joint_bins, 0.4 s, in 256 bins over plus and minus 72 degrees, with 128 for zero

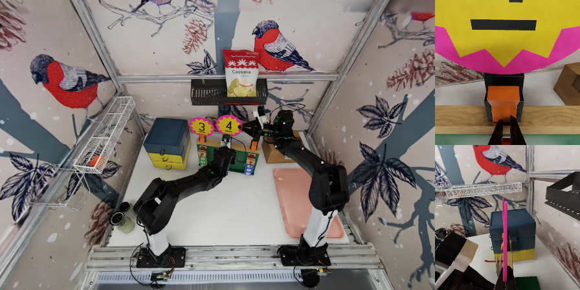R joints 14 109 89 20 -65 4, 458 -46 339, 21 98 -1, 97 -21 -8, 2. L joints -42 102 66 20 -28 -8, 439 11 223, 94 -22 -26, -23 -97 1, 6. Camera -116 61 899, 64 0 -77, -1 -100 -1

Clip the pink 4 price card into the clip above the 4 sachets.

128 129 126 132 127 127 0 128 128 128 128 128 128 14
